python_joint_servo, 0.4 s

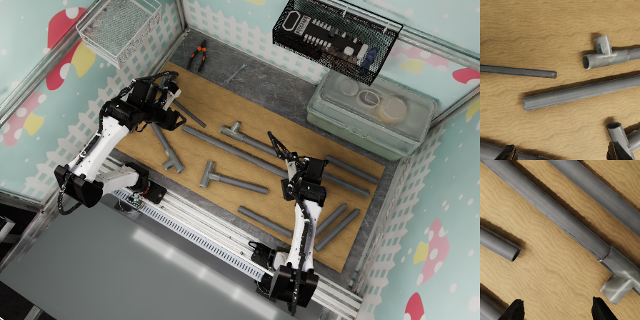R joints 13 71 60 -59 -12 -26, 250 -212 145, 26 28 -92, 67 -74 -3, 54. L joints -1 59 60 -59 16 1, 257 262 201, 51 -25 -82, -14 -97 21, 62. Camera -76 -184 1206, 28 16 -95, 49 -87 0
right.servo_j([0.227, 1.237, 1.040, -1.027, -0.211, -0.452])
right.gripper.move(0.054)
left.servo_j([-0.025, 1.035, 1.051, -1.025, 0.277, 0.025])
left.gripper.move(0.062)

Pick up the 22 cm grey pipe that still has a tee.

right.servo_j([0.409, 1.257, 0.972, -0.926, -0.302, -0.617])
right.gripper.move(0.053)
left.servo_j([-0.046, 0.938, 0.959, -0.896, 0.485, -0.007])
left.gripper.move(0.060)
